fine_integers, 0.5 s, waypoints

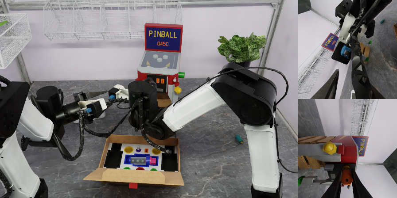R 361 -7 223, 98 -19 0, 0 1 100, 23. L 329 138 189, 55 -83 0, -42 -28 -86, 39. Camera -357 22 678, 81 -3 -58, -4 -100 0
36136,-657,22320,12839,10737,10558,2349,32925,13757,18914,-11562,18566,-21949,3873

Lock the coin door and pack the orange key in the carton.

33434,-223,22311,13090,10572,10759,1274,32897,13759,18888,-11550,18553,-21964,3910
